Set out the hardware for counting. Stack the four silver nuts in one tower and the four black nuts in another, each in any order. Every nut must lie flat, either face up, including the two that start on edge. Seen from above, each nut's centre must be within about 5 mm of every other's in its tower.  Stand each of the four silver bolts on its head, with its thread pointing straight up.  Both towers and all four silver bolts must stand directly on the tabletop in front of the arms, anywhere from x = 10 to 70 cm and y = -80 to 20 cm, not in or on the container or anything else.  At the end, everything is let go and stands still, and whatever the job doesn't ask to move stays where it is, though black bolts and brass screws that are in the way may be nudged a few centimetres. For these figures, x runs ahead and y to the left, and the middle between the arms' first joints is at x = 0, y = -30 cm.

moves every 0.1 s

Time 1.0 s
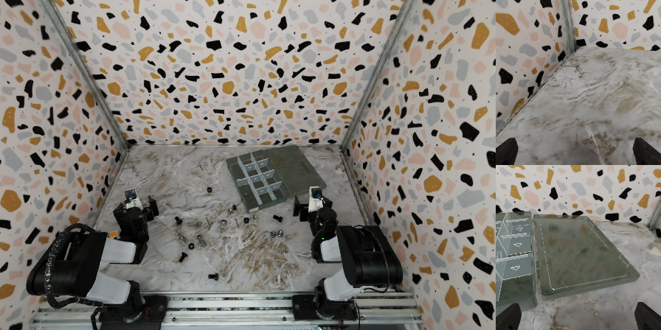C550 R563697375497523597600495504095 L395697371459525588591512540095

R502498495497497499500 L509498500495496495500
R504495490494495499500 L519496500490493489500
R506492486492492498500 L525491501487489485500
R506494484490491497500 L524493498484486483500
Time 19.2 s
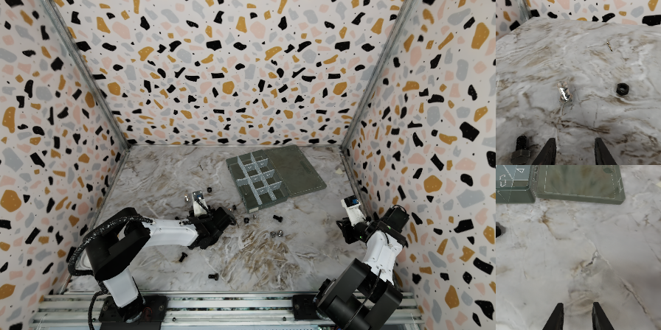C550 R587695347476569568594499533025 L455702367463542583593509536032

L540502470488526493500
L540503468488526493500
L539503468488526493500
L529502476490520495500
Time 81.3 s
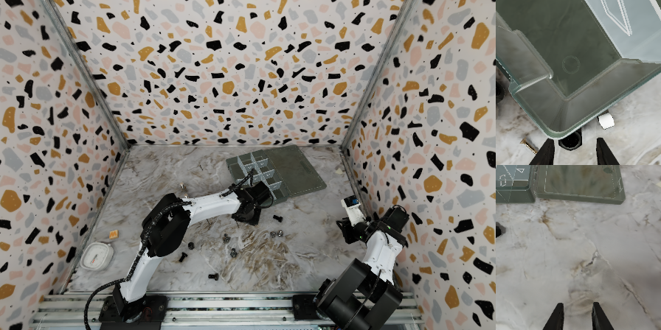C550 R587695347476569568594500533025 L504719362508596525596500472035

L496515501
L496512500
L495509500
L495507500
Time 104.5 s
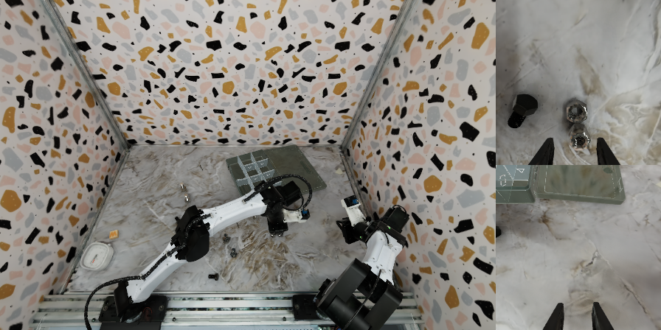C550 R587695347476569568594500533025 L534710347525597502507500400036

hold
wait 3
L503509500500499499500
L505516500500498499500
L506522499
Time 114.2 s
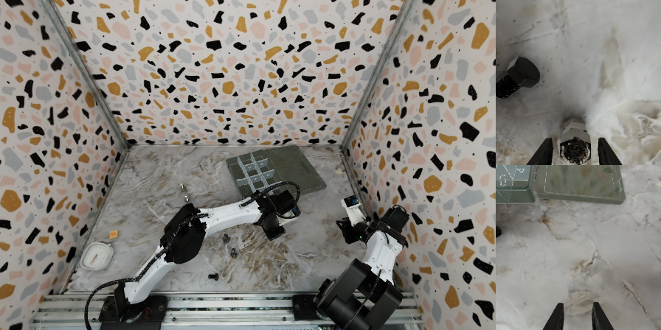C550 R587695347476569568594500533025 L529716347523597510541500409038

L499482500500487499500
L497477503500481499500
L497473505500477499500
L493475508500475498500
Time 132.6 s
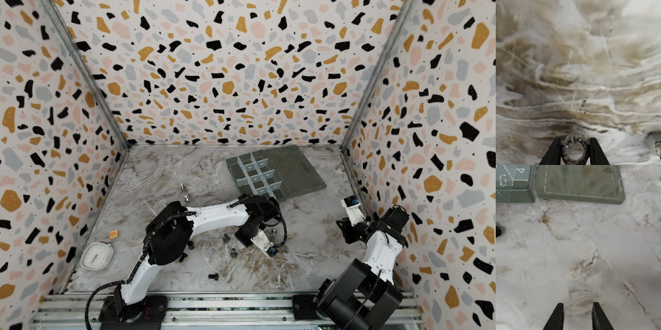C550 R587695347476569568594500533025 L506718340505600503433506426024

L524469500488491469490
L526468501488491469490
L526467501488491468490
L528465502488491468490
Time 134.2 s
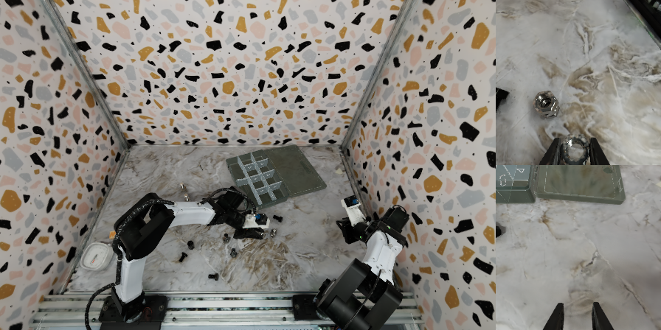C550 R587695347476569568594500533025 L518711341578559480475500403024

L514460505504502485490
L511464503504502487490
L510465503504503488490
L508470502504502490490
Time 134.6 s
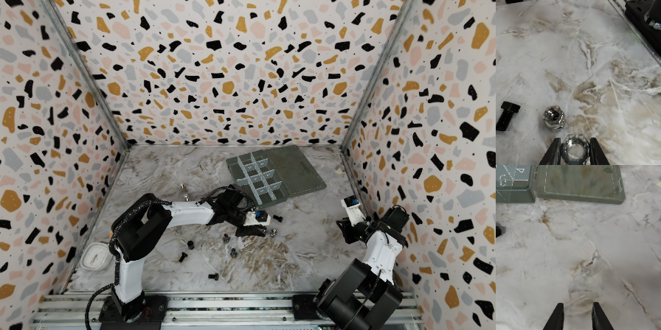C550 R587695347476569568594500533025 L520705342582554480474503403024

L506480502503502493490
L504490502501501497490
L502498501
L501500502
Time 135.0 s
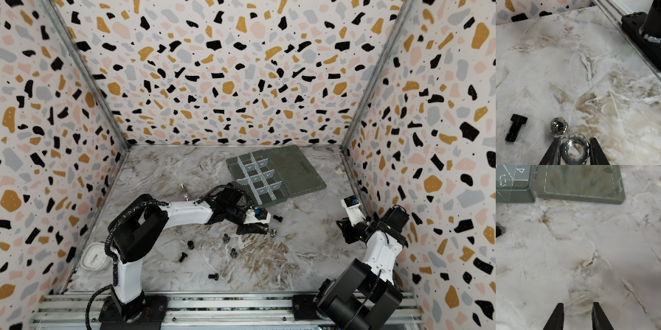C550 R587695347476569568594500533025 L521701342584550480473506404024

L501500502
L501500502
hold
L500502501
L499503500
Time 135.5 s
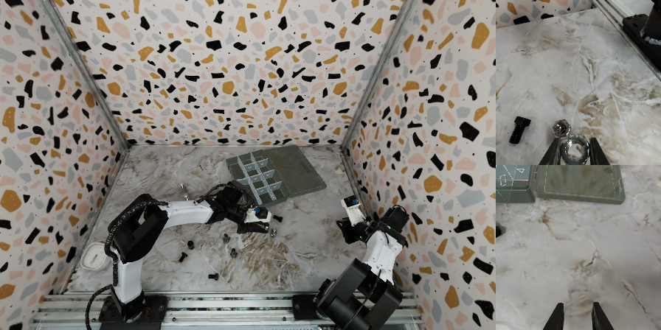C550 R587695347476569568594500533025 L521700342585549480473507404024

L499504500
L499504500
L499504500
L499503500
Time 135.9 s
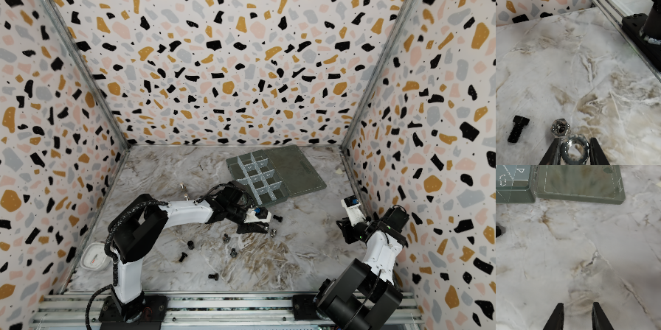C550 R587695347476569568594500533025 L521700342584550480473506404024

L500503501
L509507505498498496490
L517509508496497493490
L522511509495497490490
L519507506496498492490
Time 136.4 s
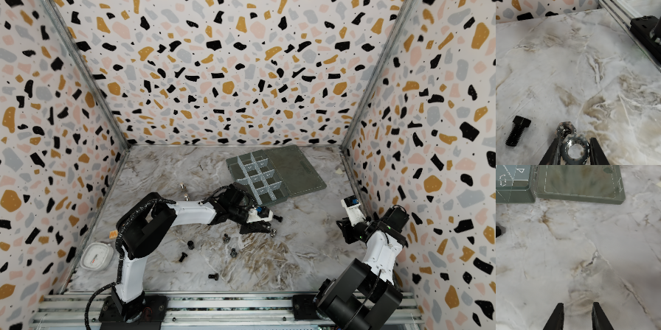C550 R587695347476569568594500533025 L524705344586547481477502403024

L516502503497499491490
L514500502498499491490
L513503501498500491490
L510507499498500493490
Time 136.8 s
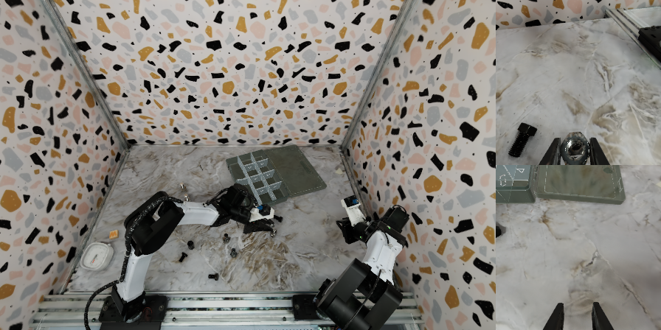C550 R587695347476569568594500533025 L527706347590541483480501402024

L509508497498501494490
L508508496498501494490
L507509495498501495490
L506510494498501495490
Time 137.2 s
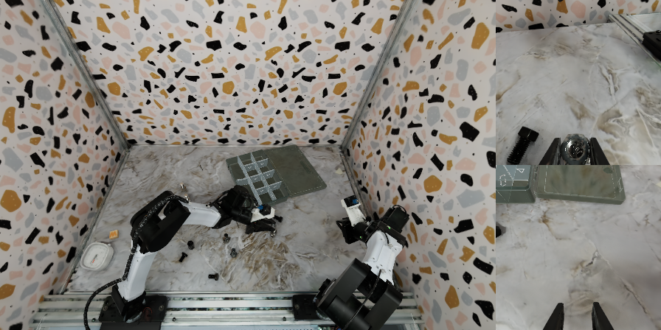C550 R587695347476569568594500533025 L529708348591537483482501402024

L504507493499501496490
L503506492499502497490
L502506491
L501507490
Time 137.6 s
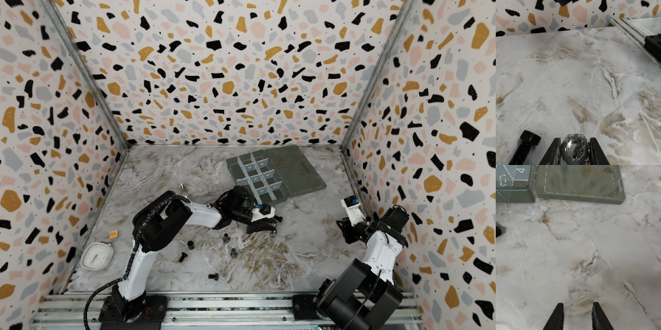C550 R587695347476569568594500533025 L530707348592535484482501402024

L501507491
L501507491
L500507491
L500506493
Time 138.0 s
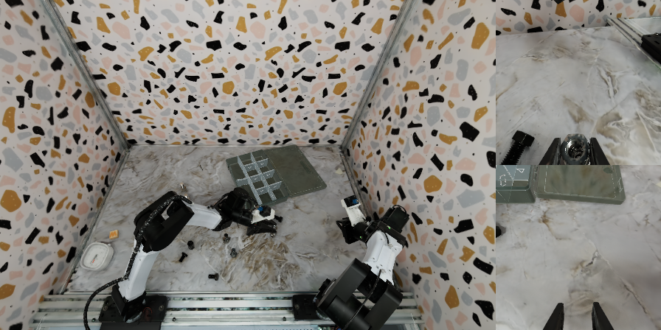C550 R587695347476569568594500533025 L530709347592534482481500402024

L500502496
hold
hold
hold
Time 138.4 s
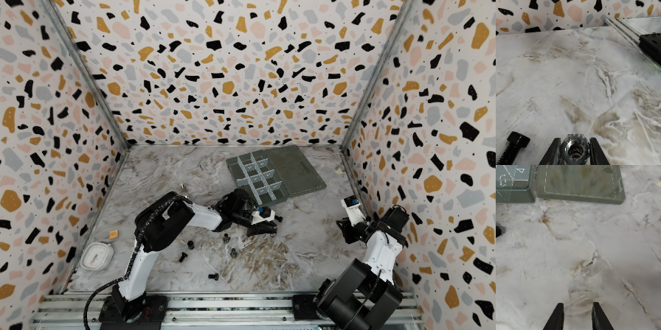C550 R587695347476569568594500533025 L530709346592534481480500402024

hold
L500503501
L500506501
L499509501
L499510502
L499508502
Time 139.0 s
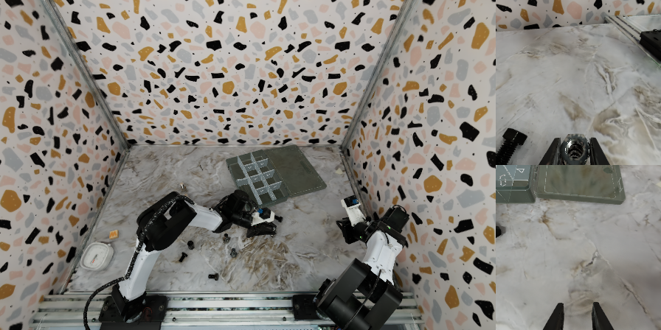C550 R587695347476569568594500533025 L530711346592534481480500402024

L499505502
L500504502
L499503502
L499503502
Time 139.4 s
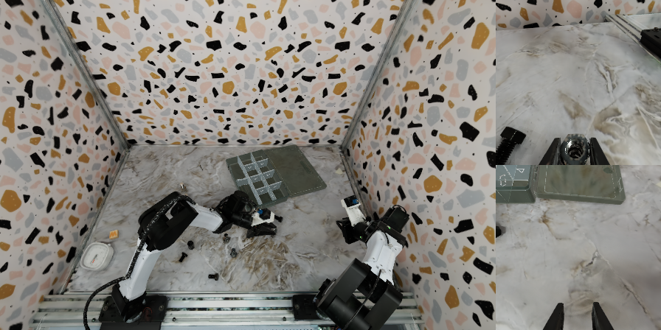C550 R587695347476569568594500533025 L530712346592534481480500402024

L499502502
L499502502
L499502502
L499502502
L499501502
L499501502
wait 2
L500501501500500500514
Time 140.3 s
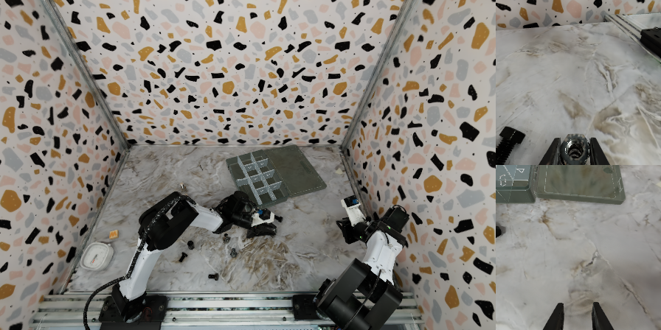C550 R587695347476569568594500533025 L530713346592534481480500402024

L500500500500500500514
L500501500500500501513
hold
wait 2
L496478503500496502500
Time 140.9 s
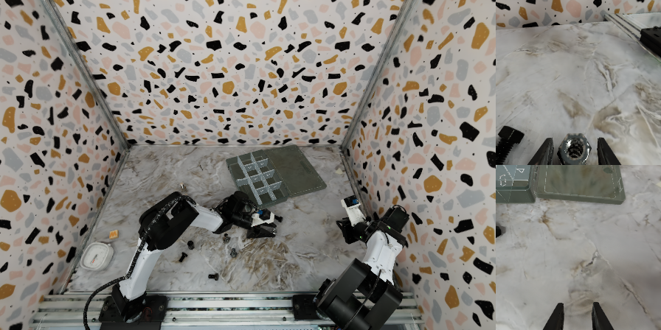C550 R587695347476569568594500533025 L530713346592534481480500402037

L492456506500493503500
L480452514501490504500
L470454522502488504500
L461472527500486505500
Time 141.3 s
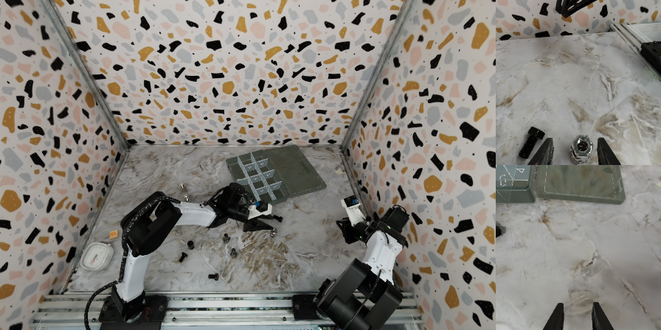C550 R587695347476569568594500533025 L525700350593536487486500401037

L468493519498489507500
L468500517498490507500
L467497518500490506500
L461493521501489506500
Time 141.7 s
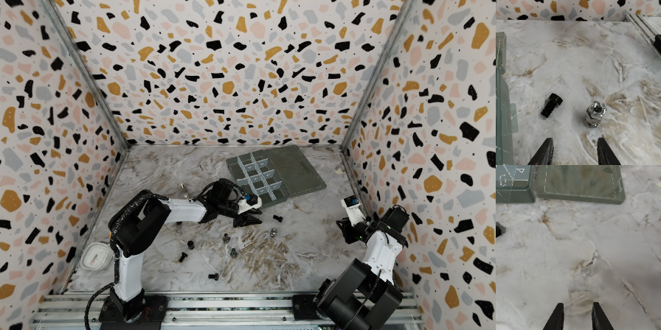C550 R587695347476569568594500533025 L515702355591542495496496400037

L469489519503490504500
L469490519503490504500
L467493518502490505500
L461494521502489506500
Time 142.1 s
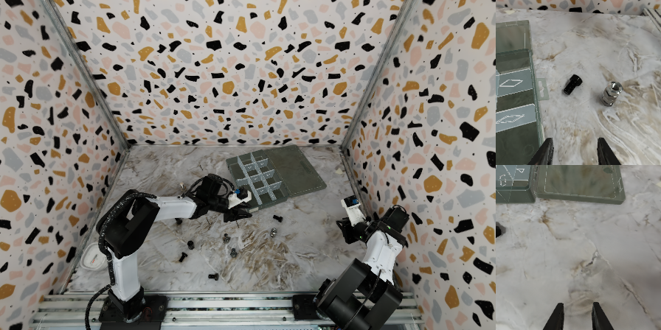C550 R587695347476569568594500533025 L505701362589546503506496400037

L468493518502490505500
L468496518502490505500
L466500517502490505500
L463502518502490506500
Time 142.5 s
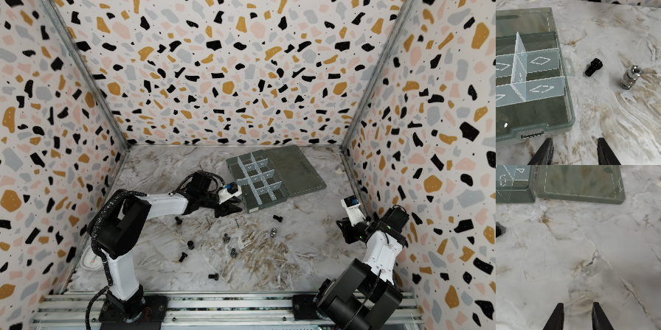C550 R587695347476569568594500533025 L495702368586549512516496401037

L468500517502491505500
L477503512503492504500
L485507507503493504500
L487510505503494504500
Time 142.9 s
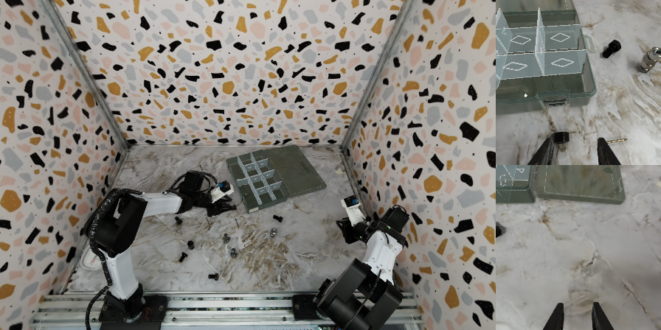C550 R587695347476569568594500533025 L488706371583554517523496403037

L490507508504494503500
L491505510504494502500
L491506510504494502500
L491507509503495502500
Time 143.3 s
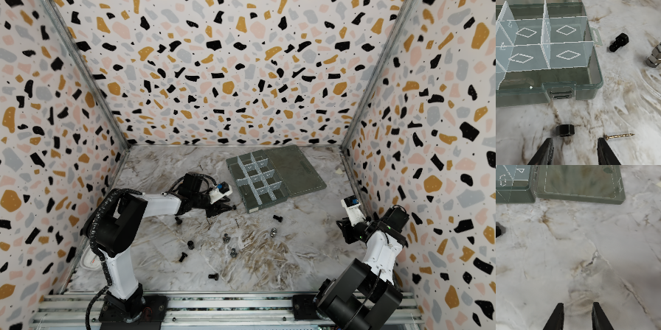C550 R587695347476569568594500533025 L486708372581554520525498403037

L492509508502495502500
L492510507501495502500
L492510506501495502500
L493507506501496502500
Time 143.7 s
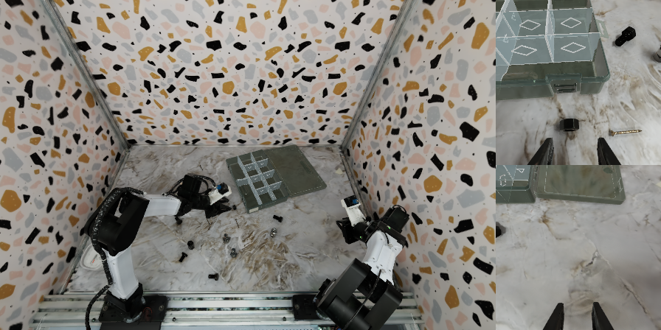C550 R587695347476569568594500533025 L485710373580555522528499404037

L494504506501496501500
L495503505501497501500
L496502505501497501500
L496502504501497501500
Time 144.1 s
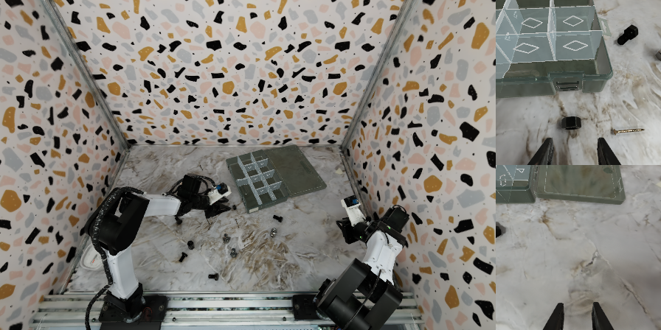C550 R587695347476569568594500533025 L485711374580555523528499404037

L496502504501497501500
L497502503
L498502502
hold
